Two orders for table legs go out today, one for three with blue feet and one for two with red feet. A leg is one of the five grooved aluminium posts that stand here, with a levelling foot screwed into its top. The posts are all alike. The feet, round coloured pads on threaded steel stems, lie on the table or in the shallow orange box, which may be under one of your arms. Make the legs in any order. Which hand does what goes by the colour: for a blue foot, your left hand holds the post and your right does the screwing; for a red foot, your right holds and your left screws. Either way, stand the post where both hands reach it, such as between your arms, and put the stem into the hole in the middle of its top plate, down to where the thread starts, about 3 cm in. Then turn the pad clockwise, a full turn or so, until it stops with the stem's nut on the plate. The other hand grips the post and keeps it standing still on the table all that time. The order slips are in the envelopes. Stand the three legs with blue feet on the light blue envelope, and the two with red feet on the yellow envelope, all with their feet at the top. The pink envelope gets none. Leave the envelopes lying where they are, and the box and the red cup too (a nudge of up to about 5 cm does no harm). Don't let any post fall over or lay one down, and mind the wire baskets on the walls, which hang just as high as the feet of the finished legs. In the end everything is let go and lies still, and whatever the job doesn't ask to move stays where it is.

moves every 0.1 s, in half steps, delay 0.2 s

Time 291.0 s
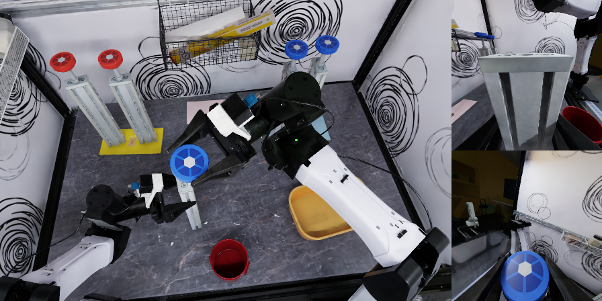C560 R485594296420499439441479578058 L481658313596497528528500404061

R414704603465512474490 L498508504
R425682591471512478490 L498508504
R443652572477508482490 L498508504
R457618552488504489490 L498508504
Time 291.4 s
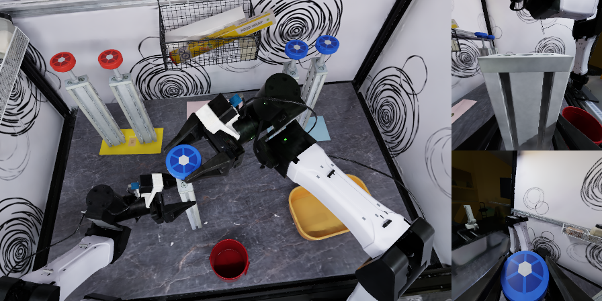C560 R480604302419498442442490581058 L480658313596497528528499404061

R471584534496500495490 L498508504
R482556523 L498508504
R485554520 L501508502
R484552518 L501508502
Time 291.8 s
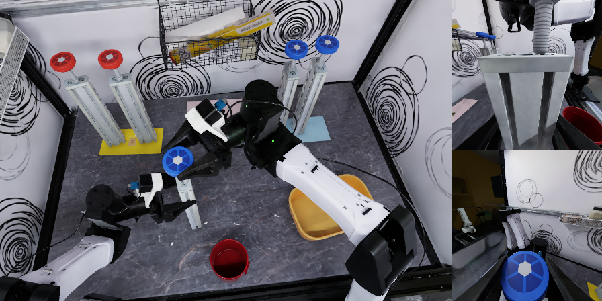C560 R476614307417498445445498583058 L480658313596497529529499404061

R486552517496498495490 L501508502
R486552517495498494490 L501508502
R486552517495498494490 L501508502
R486552517494498492490 L501508502
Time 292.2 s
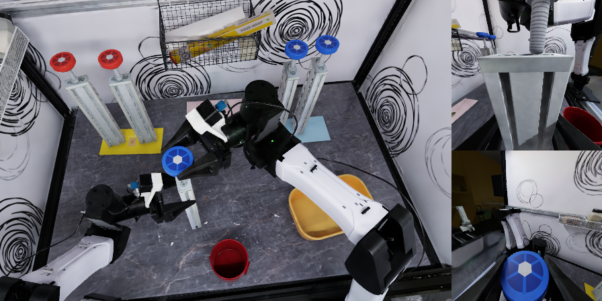C560 R476614307417498445445495583058 L480658313596497529529499404061

R486552517492498494490 L501508502
R486552517492498494490 L501508502
R486552517491498492490 L501508502
R486552517491498492490 L501508502
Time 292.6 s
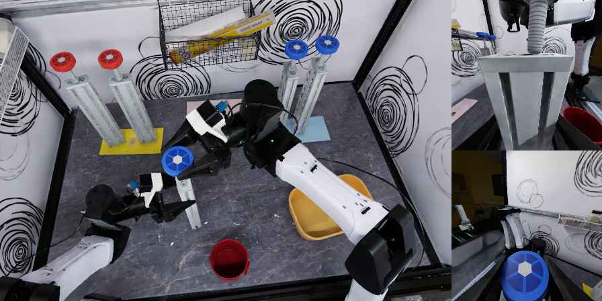C560 R476614307417498445445494583058 L480658313596497529529499404061

R487552516489498491490 L501508502
R487552516489498491490 L501508502
R486552514489498491490 L501508502
R486552514489498491490 L503508500
R487552516489498491490 L503506500
R487552516489498491490 L501508502
R487552516489498491490 L503508500
R493530514489498491490 L503508500
R499508511489498491490 L503508500
R498492510489498491490 L503508500
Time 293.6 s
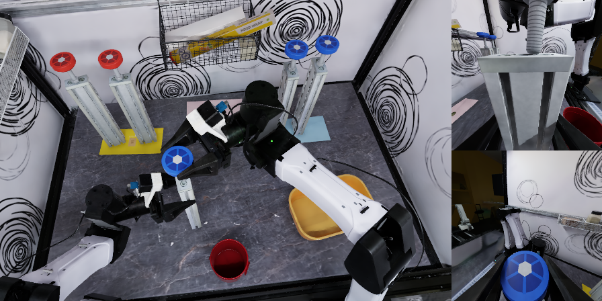C560 R476614307417498445445493583058 L480658313595497530530499404061

R498476507491496492490 L503508500
R500472506495496494490 L503508500
R501466502 L503508500
R506468500 L503508500
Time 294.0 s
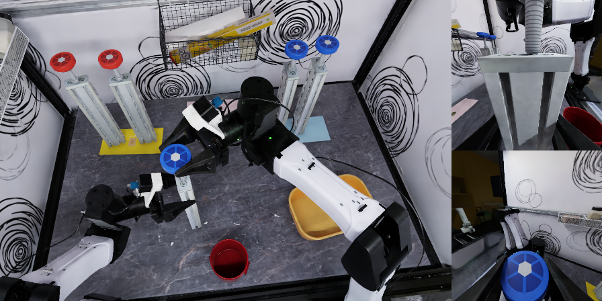C560 R475614309416498445445499584058 L480658313595497530530499404061

R508472501507496505490 L503508500
R509476498508496506490 L503508500
R510478497509496508490 L503508500
R510476494511496507490 L503508500
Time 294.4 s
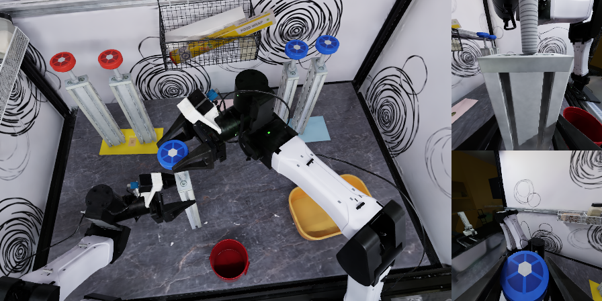C560 R474613310416499445445504584058 L480658313595497530530499404061

R512474493511496507490 L503508500
R512476493511496507490 L503508500
R512474493509496508490 L503508500
R512476493508496506490 L503508500
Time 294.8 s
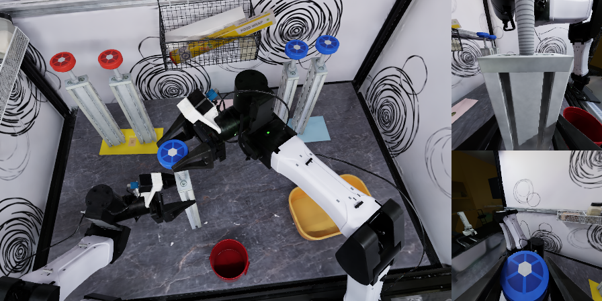C560 R474613311416499445445504584058 L480658313595497530530499404061

R509480492508496506490 L503508500
R506484492505498503490 L503508500
R505486493 L503508500
R503490495 L503508500
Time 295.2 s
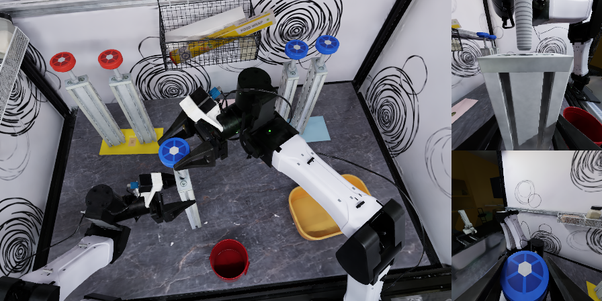C560 R475612311417499444444501583058 L480658313595497530530499404061

R502494496 L503508500
R502496496 L503508500
R502494496 L503508500
R502494496 L503508500
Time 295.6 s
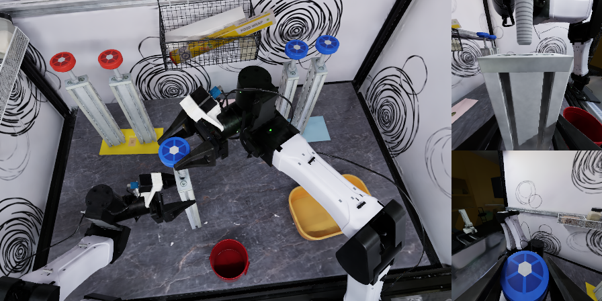C560 R475611310417499444444500583058 L480658313595497530530499404061

R502492496 L503508500
R502492496 L503508500
R502492496 L503508500
R502492496 L503508500
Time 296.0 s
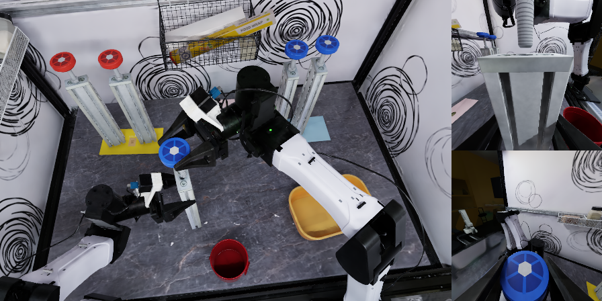C560 R475611310417499444444501583058 L480658313595497530530499404061

R502492496 L503508500
R502494499 L503508500
L503508500
L503508500
